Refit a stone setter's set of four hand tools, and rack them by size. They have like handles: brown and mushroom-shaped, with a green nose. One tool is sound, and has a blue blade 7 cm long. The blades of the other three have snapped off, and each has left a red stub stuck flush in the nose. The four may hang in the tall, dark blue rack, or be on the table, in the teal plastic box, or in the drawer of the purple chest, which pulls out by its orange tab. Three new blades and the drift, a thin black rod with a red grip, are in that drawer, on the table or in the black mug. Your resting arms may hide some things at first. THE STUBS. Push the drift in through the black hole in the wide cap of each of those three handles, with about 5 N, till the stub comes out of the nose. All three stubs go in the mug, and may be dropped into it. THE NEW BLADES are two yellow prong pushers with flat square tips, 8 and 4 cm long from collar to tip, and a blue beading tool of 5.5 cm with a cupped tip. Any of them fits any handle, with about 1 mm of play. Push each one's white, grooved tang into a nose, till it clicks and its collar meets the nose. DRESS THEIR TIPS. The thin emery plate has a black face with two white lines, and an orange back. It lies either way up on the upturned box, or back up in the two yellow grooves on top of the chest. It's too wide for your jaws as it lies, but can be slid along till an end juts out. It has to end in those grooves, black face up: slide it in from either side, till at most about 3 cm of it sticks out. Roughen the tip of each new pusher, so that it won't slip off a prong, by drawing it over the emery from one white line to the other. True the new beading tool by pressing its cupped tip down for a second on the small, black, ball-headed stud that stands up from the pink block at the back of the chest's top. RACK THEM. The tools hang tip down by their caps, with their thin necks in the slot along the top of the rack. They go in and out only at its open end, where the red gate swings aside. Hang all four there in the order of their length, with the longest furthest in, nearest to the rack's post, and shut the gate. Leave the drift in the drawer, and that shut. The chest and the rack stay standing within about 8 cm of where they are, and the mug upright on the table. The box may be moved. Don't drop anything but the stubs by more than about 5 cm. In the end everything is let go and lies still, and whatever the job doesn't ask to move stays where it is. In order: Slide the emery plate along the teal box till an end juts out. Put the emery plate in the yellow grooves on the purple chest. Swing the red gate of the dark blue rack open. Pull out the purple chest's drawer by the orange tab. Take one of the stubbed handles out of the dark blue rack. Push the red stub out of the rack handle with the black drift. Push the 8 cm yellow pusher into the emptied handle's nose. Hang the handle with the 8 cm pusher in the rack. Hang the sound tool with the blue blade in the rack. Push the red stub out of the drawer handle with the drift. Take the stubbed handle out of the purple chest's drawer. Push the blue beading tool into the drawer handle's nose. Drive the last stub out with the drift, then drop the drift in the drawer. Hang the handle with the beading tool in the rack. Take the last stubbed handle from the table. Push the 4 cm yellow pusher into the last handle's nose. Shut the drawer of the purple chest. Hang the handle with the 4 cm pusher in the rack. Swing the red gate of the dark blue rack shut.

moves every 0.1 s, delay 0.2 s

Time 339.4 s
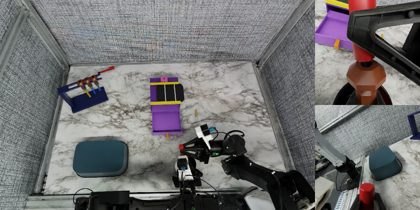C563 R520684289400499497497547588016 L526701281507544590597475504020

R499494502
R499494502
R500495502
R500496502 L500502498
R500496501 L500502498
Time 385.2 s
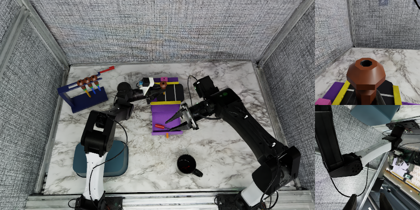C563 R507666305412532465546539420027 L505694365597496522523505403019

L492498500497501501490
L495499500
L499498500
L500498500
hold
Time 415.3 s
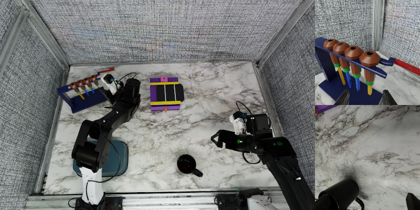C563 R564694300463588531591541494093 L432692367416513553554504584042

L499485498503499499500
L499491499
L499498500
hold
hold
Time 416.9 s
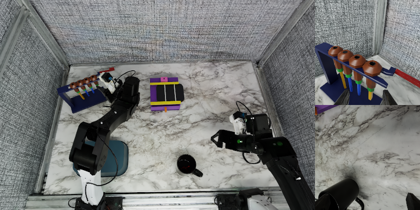C563 R564694300463588531591541494093 L433687366415512551552500586042

L537505513499500501518
L530509523498499502510
L516517529495499503500
L508519533493499504500
L503516533494499503500
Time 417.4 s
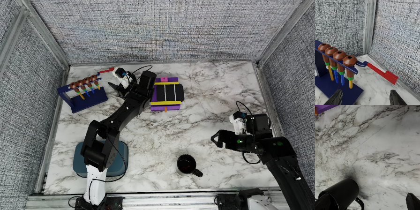C563 R564694300463588531591541494093 L448683373416510554554494584059

L493513530494500503500
L485513524493500503500
L487514518493501503500
L490514518494503502500
L493514515495504501500
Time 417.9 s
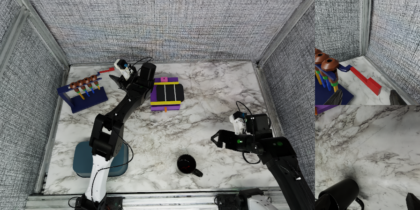C563 R564694300463588531591541494093 L444684383414510551550496586059

L495514514496504501500
L497514512496504501500
L498516511496504501500
L499516511496504501500
L498517511496503501500
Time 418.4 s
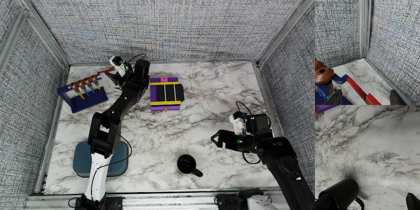C563 R564694300463588531591541494093 L441684386414510551551497586059

L497517511496503501500
L496517511496503501500
L497514510497503500500
L500512509497504500500
L503512508497504500500
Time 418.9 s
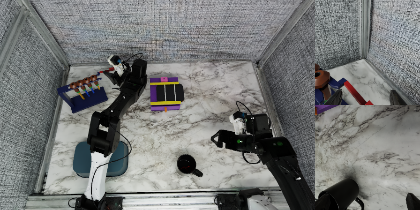C563 R564694300463588531591541494093 L438685387414510550551498586059

L505513507497504500500
L505513506497503501500
L505512506497503501500
L504511505497503501500
L503507503
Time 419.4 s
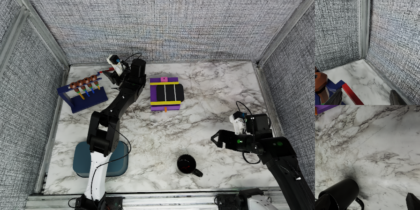C563 R564694300463588531591541494093 L438687389415510551552498586059

L502502501
hold
L501501499
L501502499
L500502499
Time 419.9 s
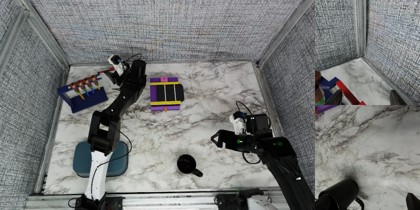C563 R564694300463588531591541494093 L438688390416511553553500585059

L500502499
L500502499
L500502499
L499502499
L499502499
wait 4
L499500497500500499494
L498501494500500499494
L497500491
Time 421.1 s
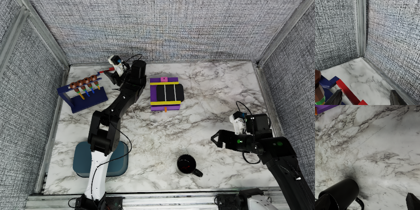C563 R564694300463588531591541494093 L438689389416511553553500585057

L497495492
L499485495505500498500
L500476498507500497500
L500473500508500497500
L500473500508500497500
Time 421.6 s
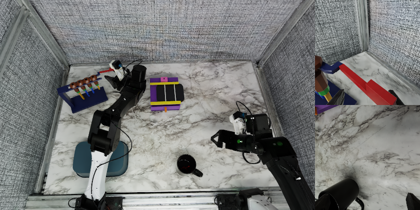C563 R564694300463588531591541494093 L437696387416513552553507584054

L500473499508500497500
L500476500507500497500
L500484500505500498500
L500495501
L501502501
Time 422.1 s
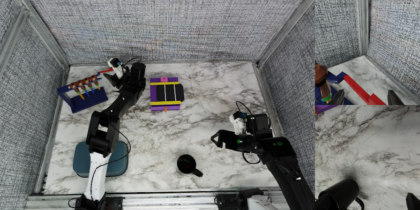C563 R564694300463588531591541494093 L437688387416511553553500585054

L500503501
L500503501
L500503501
L501503501
L501503501
L500503501
L500503501
L500503501
L500503501
L500503501
L500504501
L501504500
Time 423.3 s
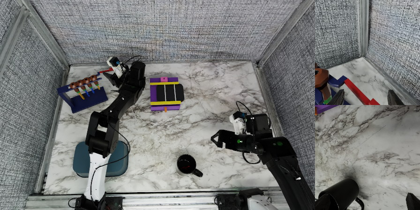C563 R564694300463588531591541494093 L437688387416511553553499585054

L501504500
L500504500
L502504496499500500494
L505504491499500501494
L506504486499500501492
L505504482499499501495
L503497484
L500487484503498500500
L498482484504497499500
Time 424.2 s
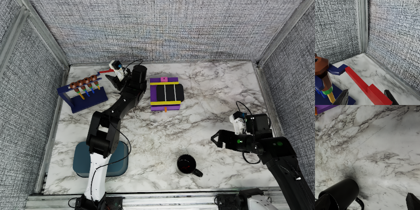C563 R564694300463588531591541494093 L439694385417513554555503584044

L497481482504497499500
L497481482504497500500
L496482480503497500500
L496482481503497500500
L495482484503497500500
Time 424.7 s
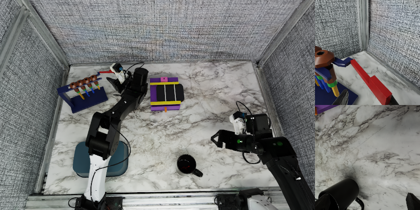C563 R564694300463588531591541494093 L440694382417513555555502583044

L495482486503497500500
L495482488503497501500
L496483489503497501500
L496483490503496501500
L496482490503496501500
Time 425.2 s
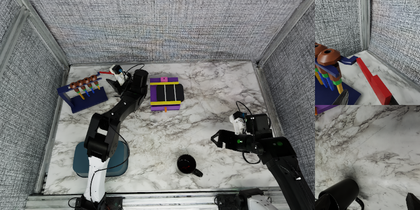C563 R564694300463588531591541494093 L440694380417513555555502583044

L496484491502497501500
L497489493
L499497496
L500503499
L501505501
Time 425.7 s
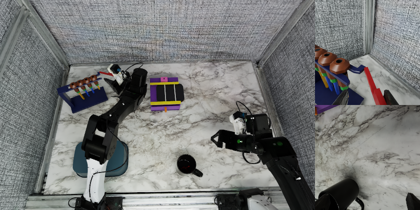C563 R564694300463588531591541494093 L439688378416511552553499585044

L501505501
L501505501
L501505501
L501505501
L501504501
L501504501
L501504501
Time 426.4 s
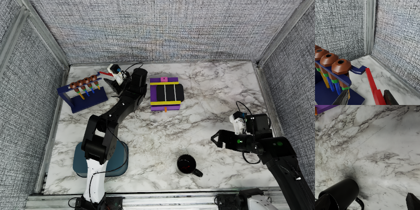C563 R564694300463588531591541494093 L439688377415511552552500585044

L498504497
L496504492
L493503488
L492494487
L491484488505501498500
L490480490506501497500
L493481494506501497500
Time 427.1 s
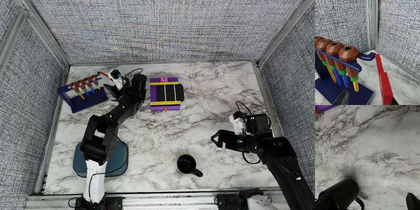C563 R564694300463588531591541494093 L437694372415512552553507585044

L494482496506501497500
L493484496506500498500
L491484495506500498500
L490484496506500498500
L489484496505500498500
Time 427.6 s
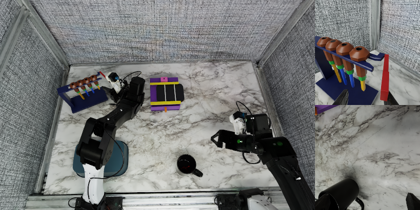C563 R564694300463588531591541494093 L436693369416512553554506584044

L488484496505500498500
L489484497505500498500
L491483499506500498500
L493483501506500498500
L495483502506500498500
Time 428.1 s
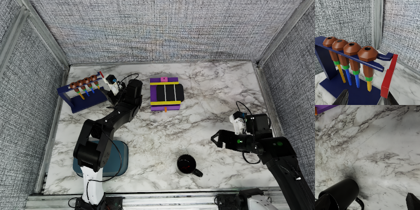C563 R564694300463588531591541494093 L433693366416512553554506584044

L495483502505500498500
L495483502505500498500
L495485502505499498500
L496487501505499498500
L498490501504499499500
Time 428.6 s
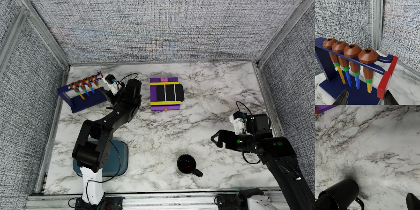C563 R564694300463588531591541494093 L433692367416512554554505584044

L498496500
hold
L498503500
L499503500
L499503500
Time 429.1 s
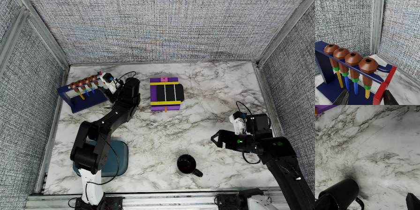C563 R564694300463588531591541494093 L432689367417511554555500584044

L498503500
L499503500
L499503500
L499503500
L499503500
L499503500
L499503499
L499504499
L499504499
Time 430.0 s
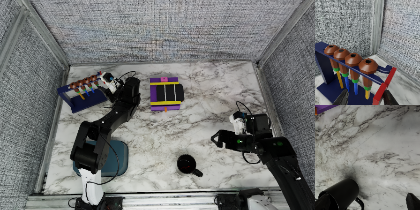C563 R564694300463588531591541494093 L432688367417511554554500584044

L511502493
L522501488
L529499479499501499500
L531496472499502497500
L521490466499508491506
L507480460500511486506
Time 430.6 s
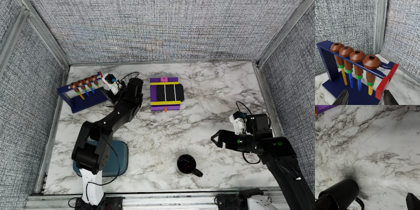C563 R564694300463588531591541494093 L437690363415511551552503586044

L498479461501512484500
L496485463499514483508
L498494465497516482508
L500501468495516483500
L501498468495517482508
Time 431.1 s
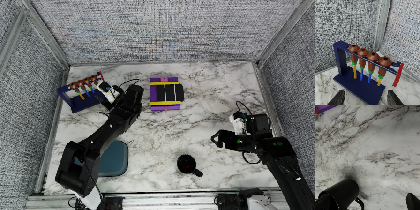C563 R564694300463588531591541494093 L435679348421520558558493581057

L501496466496518481507
L502499467495517483500
L502499466495518482508
L504500466494518482508
L504504467493518484505
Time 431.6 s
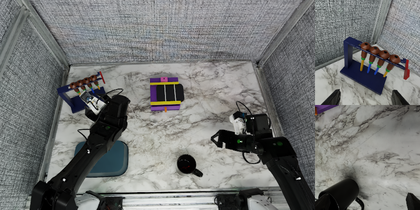C563 R564694300463588531591541494093 L430671334434532568566481573067

L505502465493518483508
L506504463493520483507
L507506465492519484500
L508505464492520484508
L510505466492521485508
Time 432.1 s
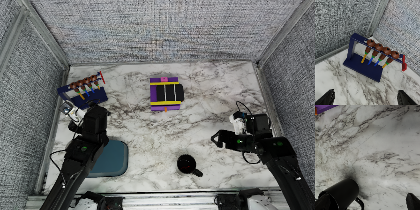C563 R564694300463588531591541494093 L424664320449542575569468565078

L511504468492521485504
L516503478494519488500
L519502483495519489508
L519500485496518490508
L516498484498516490500
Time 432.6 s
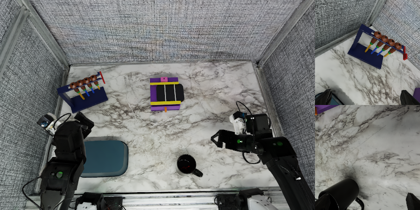C563 R564694300463588531591541494093 L420663309463553577571462560089

L517494486500515491500
L519495489500515492500
L519496491500515493500
L518496492500514493500
L517495492501513493500
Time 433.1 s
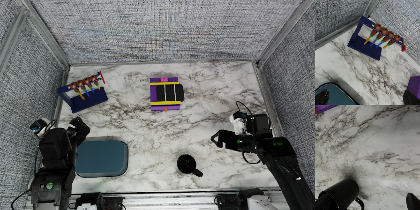C563 R564694300463588531591541494093 L419662303472557577571459557092

L517494492502513494500
L518493494502512495500
L519494497502512496500
L519494500503511496500
L517496501503510496500
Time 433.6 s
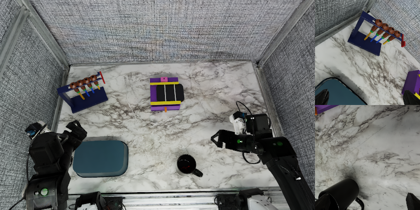C563 R564694300463588531591541494093 L418661300477559577572457555092

L516496501503509497500
L516496501503509497500
L514497501502508497500
L510498501502505498500
L507499501501503499500
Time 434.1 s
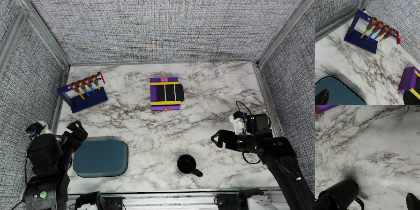C563 R564694300463588531591541494093 L421660300482558579573454550092

L503499500
hold
hold
hold
hold
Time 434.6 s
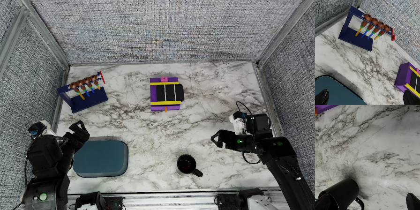C563 R564694300463588531591541494093 L422660300485557580574453548092

hold
hold
hold
hold
hold
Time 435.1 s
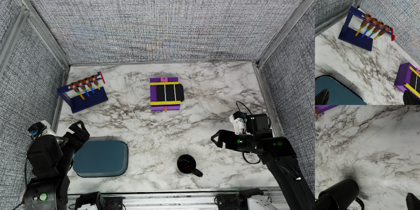C563 R564694300463588531591541494093 L422660300485557580574453548092

hold
hold
hold
hold
hold
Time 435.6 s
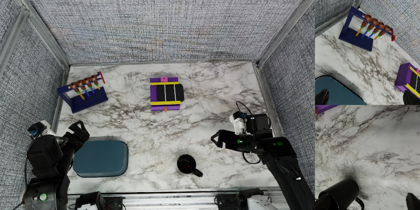C563 R564694300463588531591541494093 L422660300484557580574453548092

done
